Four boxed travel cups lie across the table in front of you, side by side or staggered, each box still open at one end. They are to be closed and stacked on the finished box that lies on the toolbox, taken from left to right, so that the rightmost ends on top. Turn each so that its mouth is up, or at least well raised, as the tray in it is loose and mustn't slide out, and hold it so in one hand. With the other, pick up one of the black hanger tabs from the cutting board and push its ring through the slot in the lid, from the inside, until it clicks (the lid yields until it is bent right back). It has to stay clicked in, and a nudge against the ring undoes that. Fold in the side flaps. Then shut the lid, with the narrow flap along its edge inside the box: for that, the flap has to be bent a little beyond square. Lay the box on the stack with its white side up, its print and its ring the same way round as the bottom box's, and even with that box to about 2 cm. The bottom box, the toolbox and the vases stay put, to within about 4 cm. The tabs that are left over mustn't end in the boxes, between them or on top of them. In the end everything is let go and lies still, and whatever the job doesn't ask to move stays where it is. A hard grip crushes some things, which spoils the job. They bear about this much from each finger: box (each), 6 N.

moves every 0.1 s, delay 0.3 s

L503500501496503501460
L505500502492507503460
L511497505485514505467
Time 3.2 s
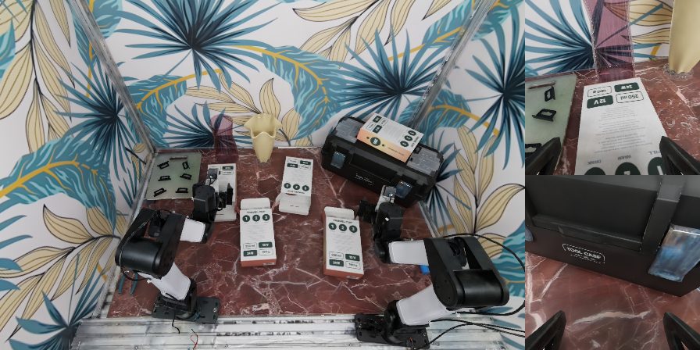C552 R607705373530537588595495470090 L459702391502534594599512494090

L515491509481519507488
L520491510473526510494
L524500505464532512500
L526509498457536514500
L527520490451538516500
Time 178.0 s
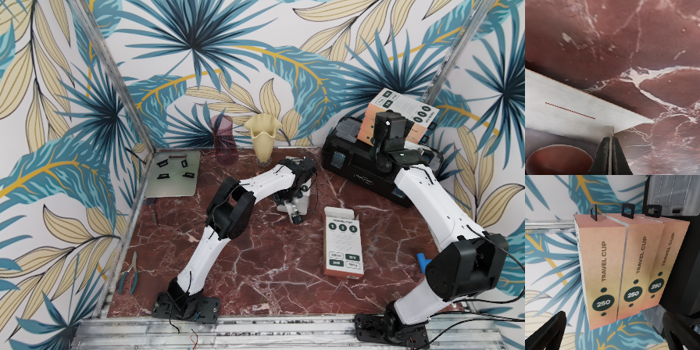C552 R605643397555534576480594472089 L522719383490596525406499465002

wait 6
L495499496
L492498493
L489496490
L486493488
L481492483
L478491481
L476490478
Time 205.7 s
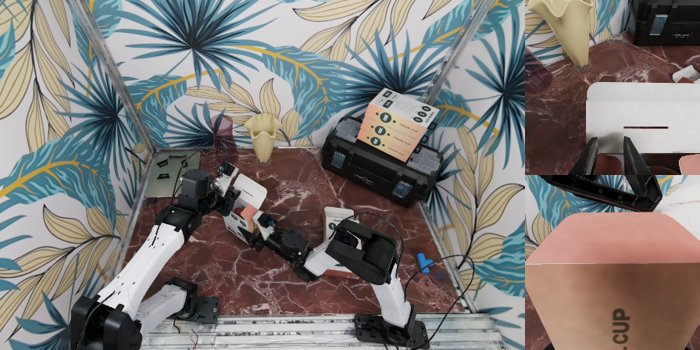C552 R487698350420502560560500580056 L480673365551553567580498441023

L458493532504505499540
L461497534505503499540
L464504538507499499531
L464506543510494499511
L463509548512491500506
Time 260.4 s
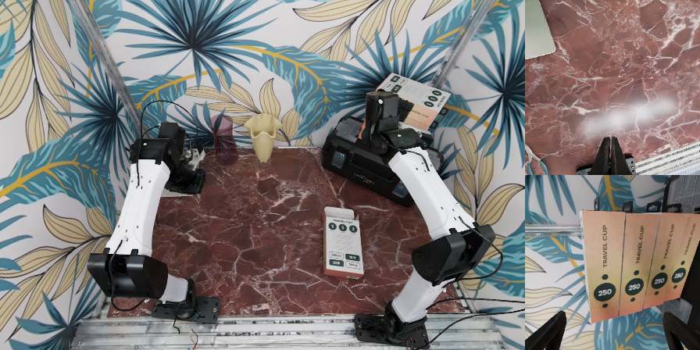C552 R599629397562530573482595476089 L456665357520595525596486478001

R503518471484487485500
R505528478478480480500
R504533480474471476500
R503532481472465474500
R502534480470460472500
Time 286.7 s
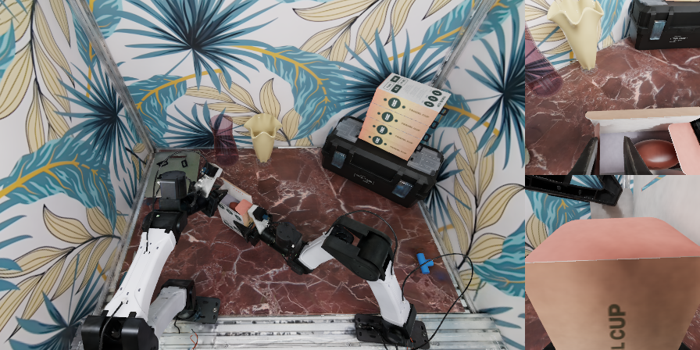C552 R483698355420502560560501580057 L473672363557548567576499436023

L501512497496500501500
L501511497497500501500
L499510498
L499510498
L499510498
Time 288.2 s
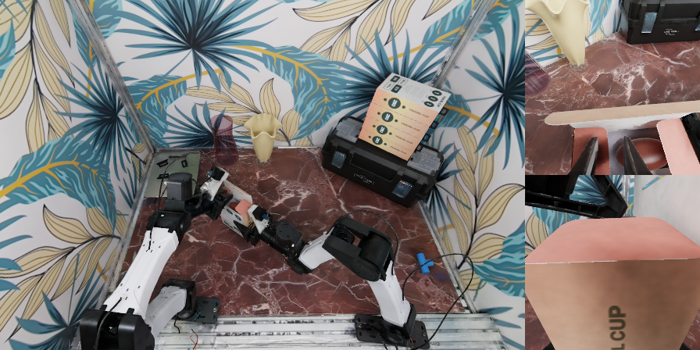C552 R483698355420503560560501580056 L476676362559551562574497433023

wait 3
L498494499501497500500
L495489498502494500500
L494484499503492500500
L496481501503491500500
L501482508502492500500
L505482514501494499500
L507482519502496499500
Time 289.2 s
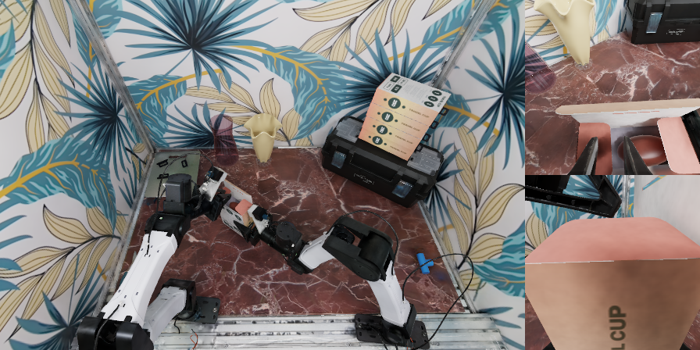C552 R483698355420503560560500580056 L475675361556551566577499436023

L509484521502496498500
L510485522503497498500
L512484523505497498500
L508482519505498497500
L505482514506498497500
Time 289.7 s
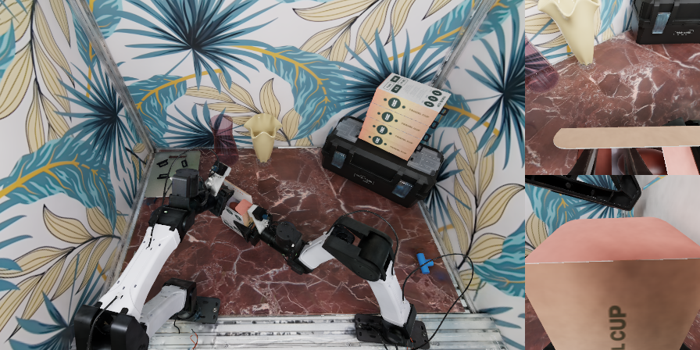C552 R483698355420503560560500580056 L477674364552554566579499439023

L490478511506498497500
L478476511506498497500
L465474517506499497500
L459475521505501498500
L456479526504504498500
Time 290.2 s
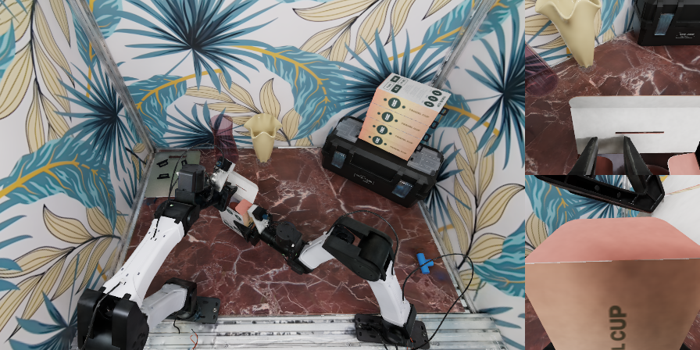C552 R483698355420503560560500580056 L478674368551554567580499440023

L456484529504506498500
L456491530504503498540
L457495530505500498540
L457501530507495498531
L453504533509489499511
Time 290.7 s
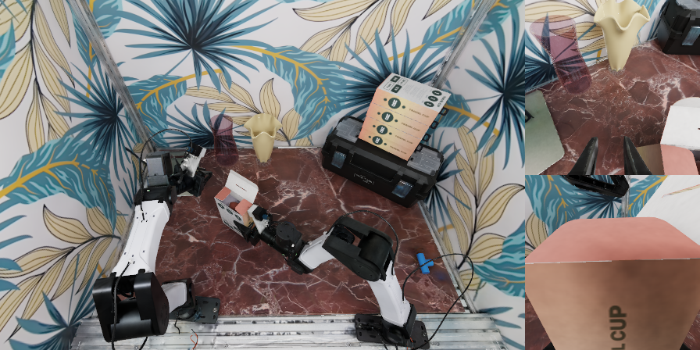C552 R483698355420503560560500580056 L456669380546552572585498447032

L450506536510485500506
L448512537509481500500
L445518538508478500500
L442520538508476500500
L443521536508476500500
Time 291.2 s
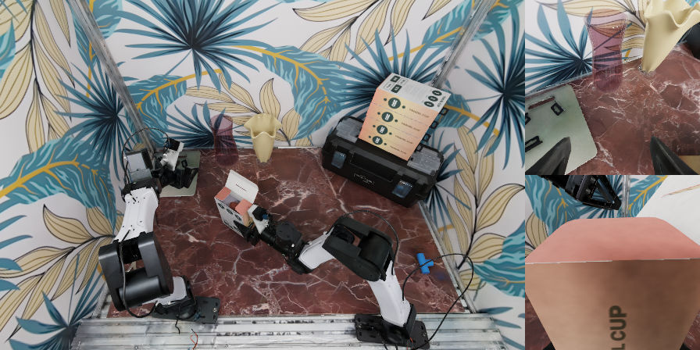C552 R483698355420503560560500580056 L438675391537549579591498458072

L445522534509477500500
L450524530509479501500
L454526527508481501500
L458528524508482501500
L460530523508483501500
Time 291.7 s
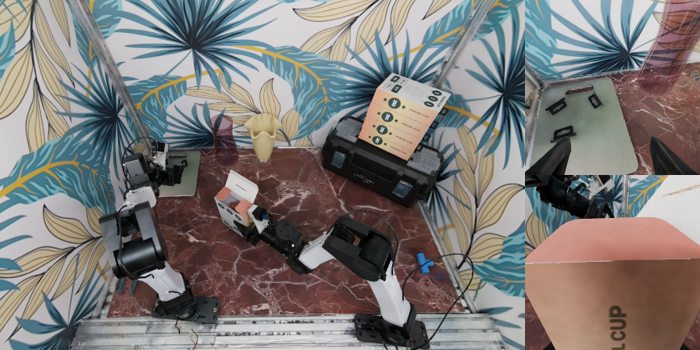C552 R483698355420503560560500580056 L419689403516547587599499483072

L462533521508484501500
L463534520508485501500
L466528517508486501500
L468521517509487502500
L475503515509491502500
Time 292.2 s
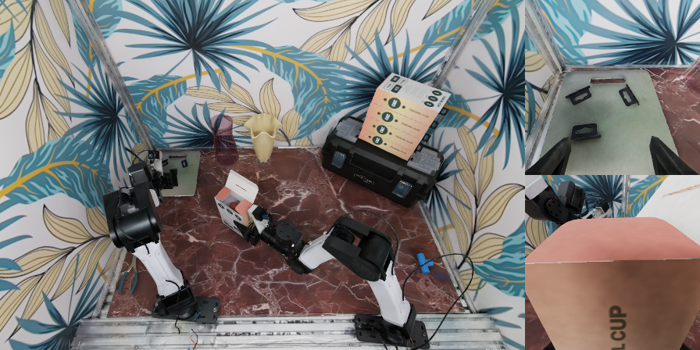C552 R483698355420503560560500580056 L407707410499546589600499501072

L481489513510494503500
L485482511509496502500
L488483509508497502500
L489487507506497501500
L490489506505497501500
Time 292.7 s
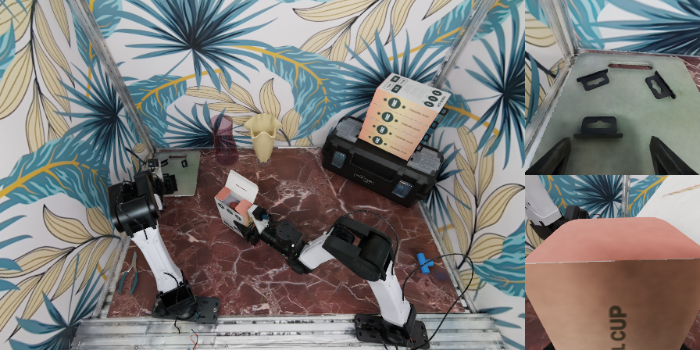C552 R483698355420503560560500580056 L401718413490545589599499511072

L492492505504498500500
L496496503
hold
L500503499
L501503499
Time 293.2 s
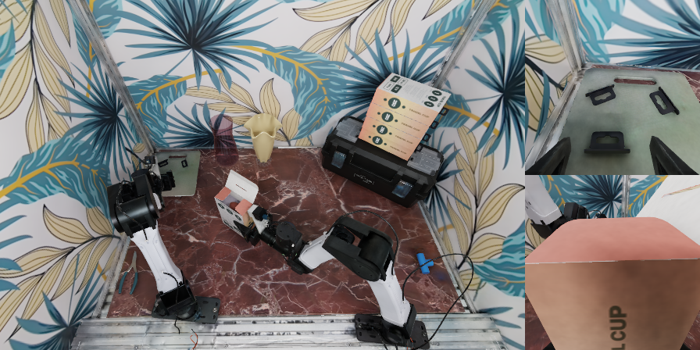C552 R483698355420503560560500580056 L398714415488539591599500513072

L501502499
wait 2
L499509500
L498517500
L498521500
L498519501
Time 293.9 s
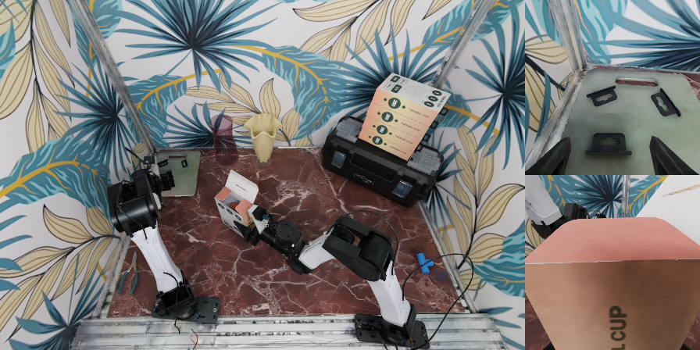C552 R483698355420503560560500580056 L398714415488539591599499514072

L499511502
L499507502
L499502502
L500502501
hold
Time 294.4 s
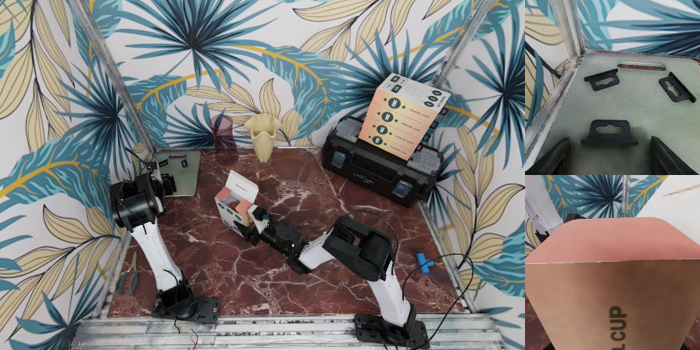C552 R483698355420503560560500580056 L397723415488541591599499514072

L500502500
L500502500
L500502500
L500502500
L500502500
L501502500
L501502499
L501502499
L501502499
L501502499
L501501500
L500501501
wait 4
L501501500499500500472
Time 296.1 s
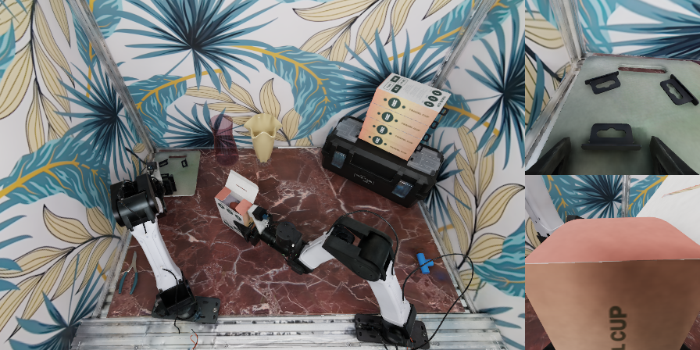C552 R483698355420503560560500580056 L397723415487539591599499514072

L501501500499500500472
L501501500499500500484
L501501499499500500493
L501501499499500500493
L501501499500500500493
L500489502502500502490
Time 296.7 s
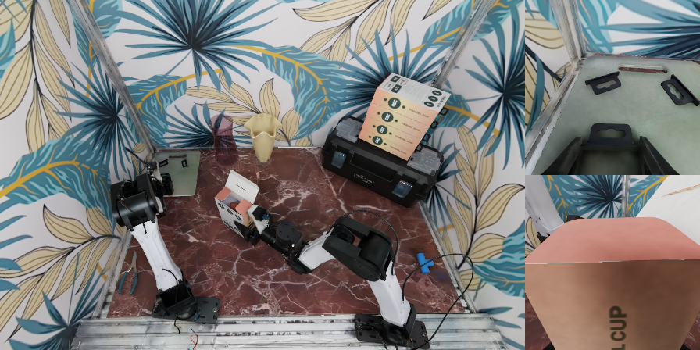C552 R483698355420503560560500580056 L397723416487539591599500514051

L499477505505500503490
L503466502505502503490
L507456499504503503490
L516444491500506503490
L526439483495510503490
L537443475491514502490
L544452469487516502490
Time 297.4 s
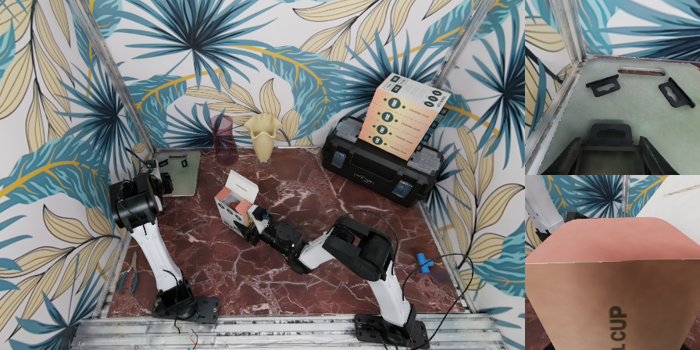C552 R483698355420503560560500580056 L397718415487540591599500514051

L552463463484518501490
L558471459482521501504
L559471457482522501500
L558466458483522502490
L557460459485522503490
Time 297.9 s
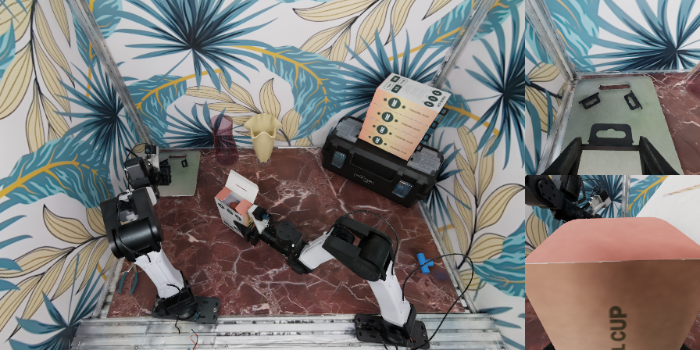C552 R483698355420503560560500580056 L408695407498548588600505499051

L557458458485522503490
L557459456485522503490
L556461454484522502490
L555463452484522502490
L555463451483521502504
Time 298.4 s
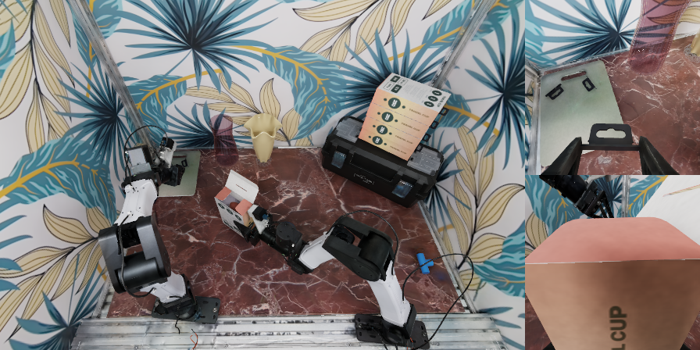C552 R483698355420503560560500580056 L428681393516565574596506473051

L555467450482519503490
L554471449481516505493
L549483450479511508493
L544492453477506511493
L541502457475501514490
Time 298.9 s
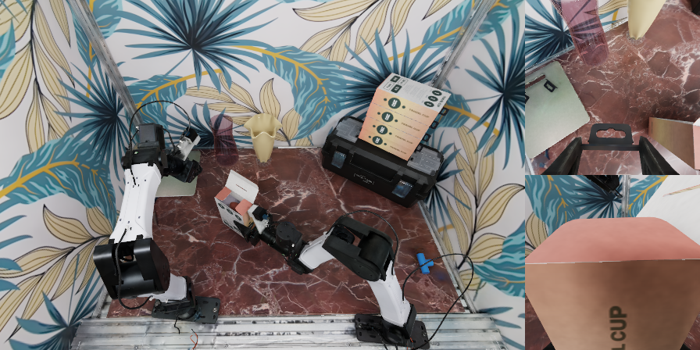C552 R483698355420503560560500580056 L450664380531578555585503447051

L538506459475497516490
L531507463477494516490
L524506467480492516490
L514506477485491513490
L509508486490492510504
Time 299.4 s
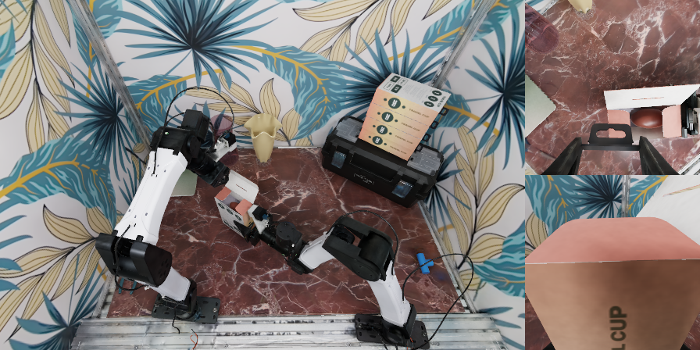C552 R483698355420503560560500580056 L473660366525593528575499434051

L505510493493493507490
L506510499495494505493
L504505501498495503493
L504501500499497502493
L501497499
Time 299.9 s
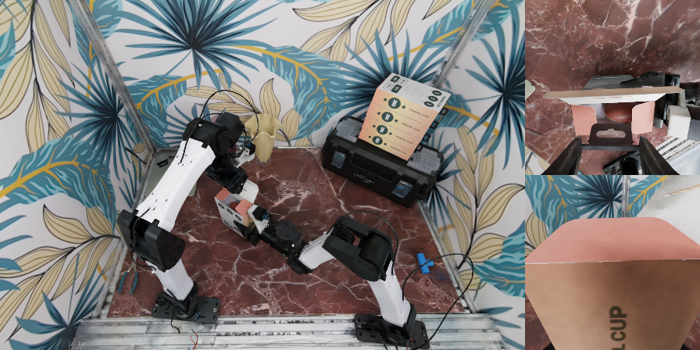C552 R483698355420503560560500580056 L481665360511599512578498437051

L500496499
L500497499
L500497498
L501497499
L501498499
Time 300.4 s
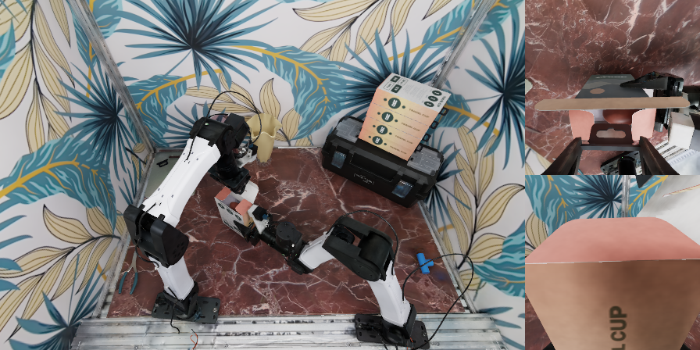C552 R483698355420503560560500580056 L482666361509599510579499439051

hold
hold
hold
L501501502
L503503504
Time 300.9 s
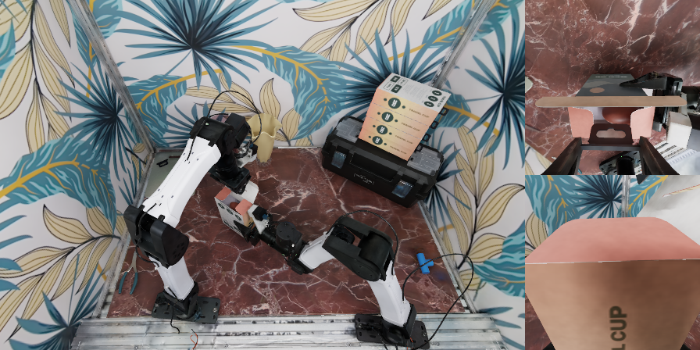C552 R483698355420503560560500580056 L482665360508599510580499440051

L505505506499501500490
L506507508
L507508509498501501490
L507508508
L506505507
L503503504500501500504
L502501503500500500490
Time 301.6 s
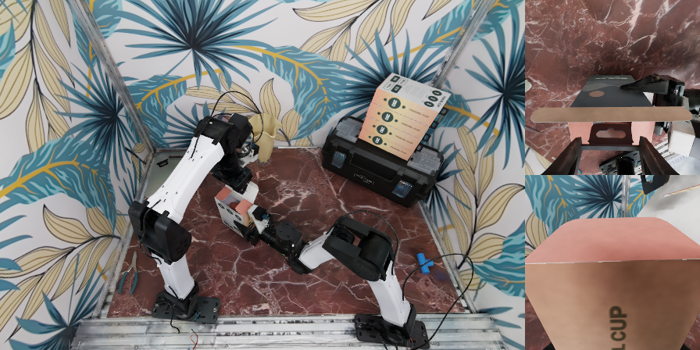C552 R483698355420503560560500580056 L483667362508599508580499440051

L502500503500500499493
L502501503500500500493
L501502502500500500493
L501502501
hold
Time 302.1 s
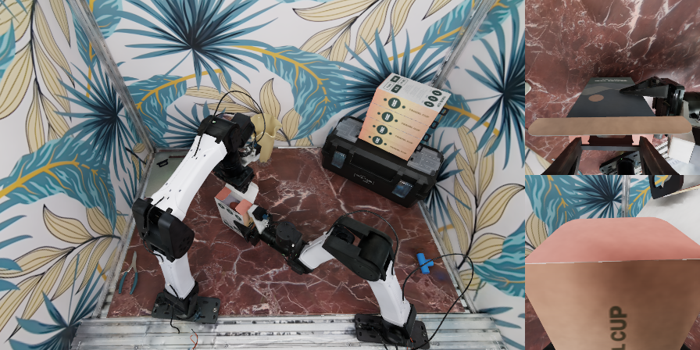C552 R483698355420503560560500580056 L484668363507599508580499439051

hold
L502502503
L504503505
L505504506500501500490
L506503507
L506502508
L506501508
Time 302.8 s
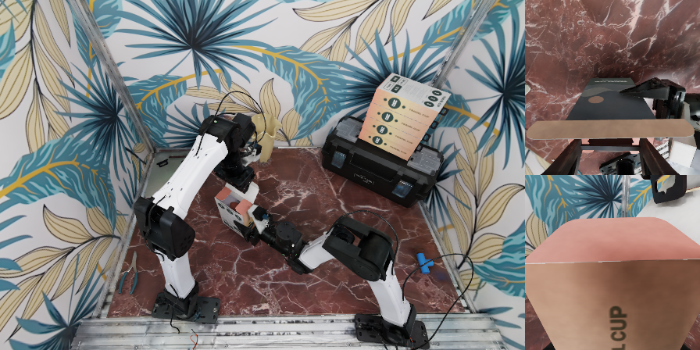C552 R483698355420503560560500580056 L484669364507599507580499439051

L506501508
L506501508500501500504
L506501508500501500490
L506502507500501500493
L503504503499501500493
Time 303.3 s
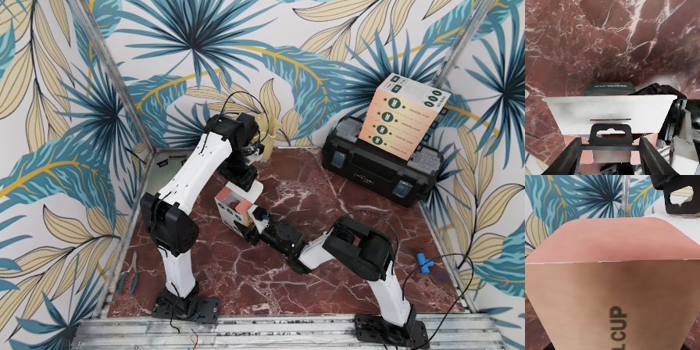C552 R483698355420503560560500580056 L486670366507600507579499439051

L502505502498501501493
L501507501498501501490
L501509501497501502490
L500509500497501502490
L500508499496500502490
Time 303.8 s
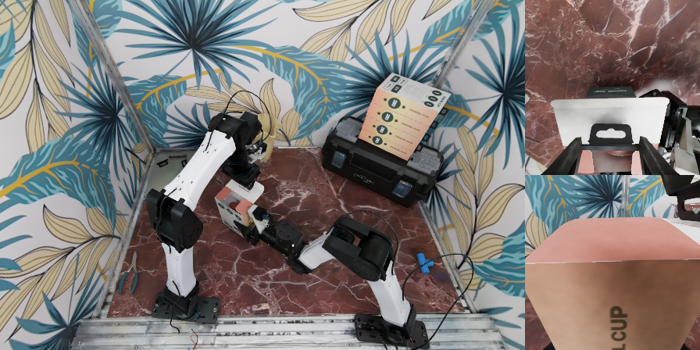C552 R483698355420503560560500580056 L488672368507600507579499439051

R498499498 L499507498497500502504
R498498498 L498506498497500501500
R498498498 L498506498497500501490
R498498498 L498506497497500501490
R499498498 L498506498497500501490
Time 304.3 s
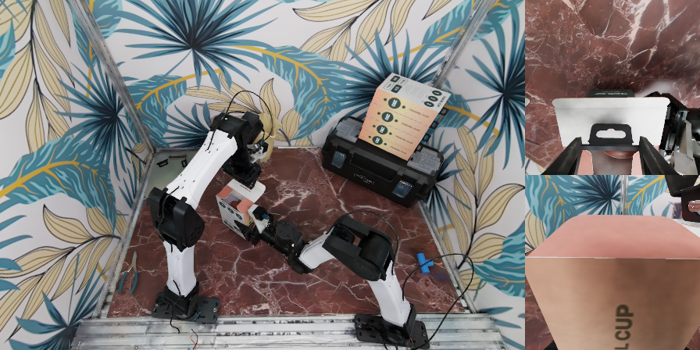C552 R484698355421504561561500579056 L489672370507600507579499438051

R498498498 L498506498497500501490
R499498498 L498506498497500502490
R499498498 L499506497497501502504
R499498498 L499506497497501502500
R499498499 L498505498497500501490
R499498499 L498505498
R499498499 L498501496499500501490
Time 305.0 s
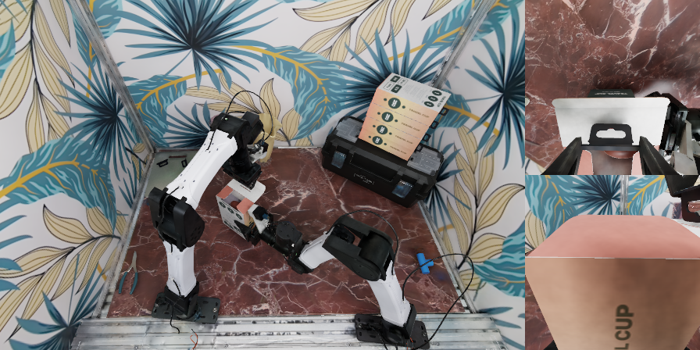C552 R484698355421504561561500579055 L489672370507600507579499438051

R499498499 L497497495500501500490
R499498499 L495496493502500498490
R499498499 L493495490505500496504
R499499499 L494495490504501497500
R499499499 L495495491501501498490
R499499499 L496495493
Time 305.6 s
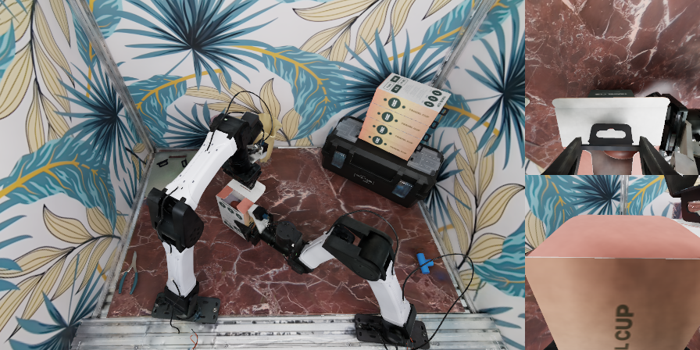C552 R484698355421504561561500579055 L489672369508599509579499438051

L496495493
L496495493
L496495493
L496495494
L496495494
L497495494
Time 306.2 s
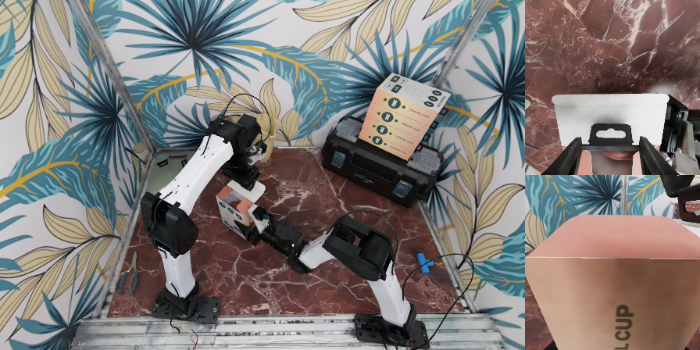C552 R483698355421504561561500579055 L488672369509599511578500438051

L498496495
L500495500502500499504
R502499503 L501495503503500499500
R503499505499503501500 L502495505504500499490
R504499506499504501500 L503496506504500498490
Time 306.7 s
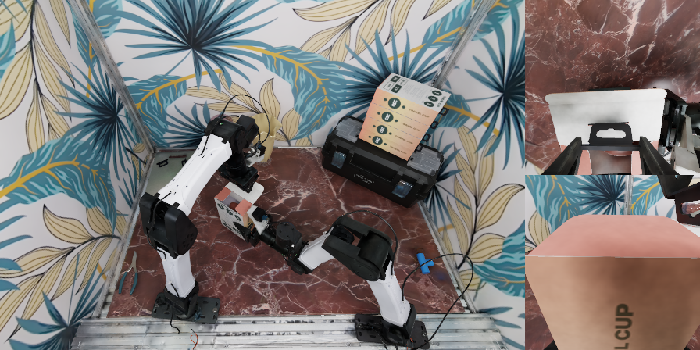C552 R482698354419503558558499581055 L487672366509599508578498438051

R504499506499504501500 L503496505504500498490
R503499505500503501500 L502496505503500499490
R503499504 L502498504503500499504
R503499504 L502499505
R503499504 L502499504502500499490
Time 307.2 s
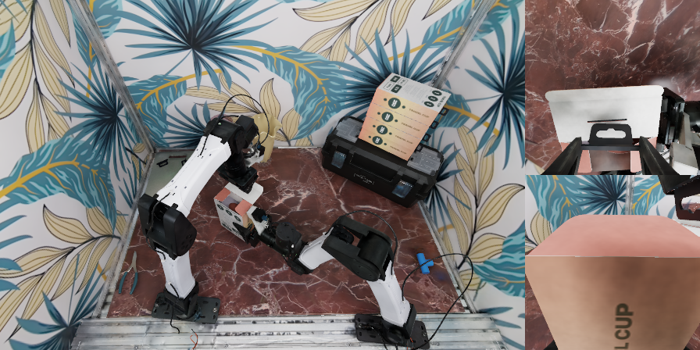C552 R482698354419503558558500581055 L487672365509599508578498438051

R502499504 L501500503
R502499503
R502499503 L500500500500500500504
R502499503
R502499503 L500500500500500501490
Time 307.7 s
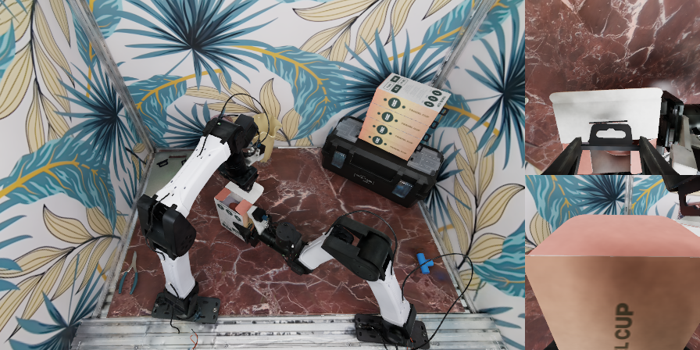C552 R482698354419503559559501581055 L487671367510599510578498438051

R502499503
R502499503
R501499502 L500500499499500500504
L500500499499500500490
L500500499499500500493
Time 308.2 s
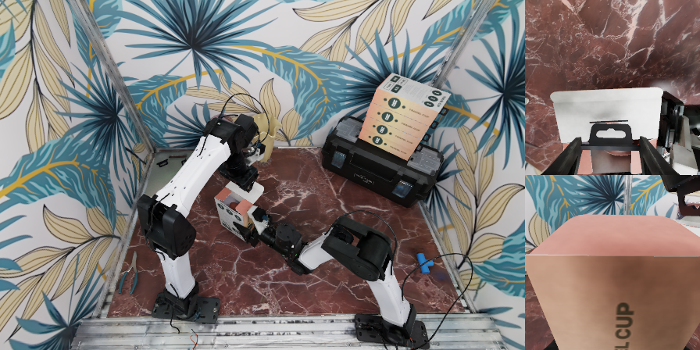C552 R483698354419503559559501581055 L487671367510599510578498438051

L499501500499499502493
L499501500499498504493
L499502501498497505490
L499504502497496507490
L500508501496496506490
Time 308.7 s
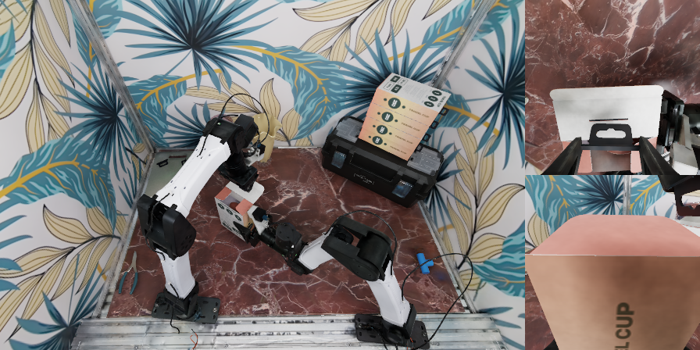C552 R483698354420503559559501580055 L487671366510599510578498438051

L500509500497497505490
L500507499497498503504
L500506500498498502500
L501506500498499502490
L501506501
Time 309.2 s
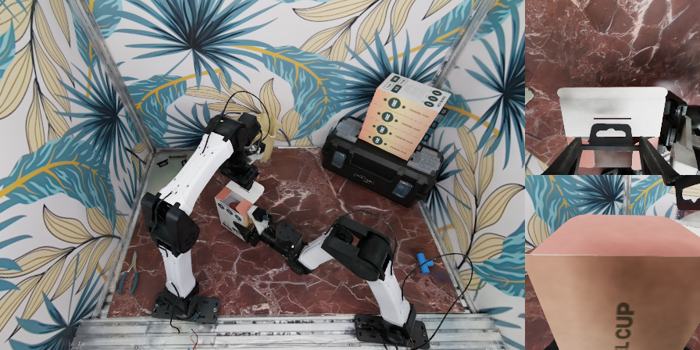C552 R483698354420503559559501580055 L487670367506599510580501440051

L501505501
L501504501
hold
hold
hold
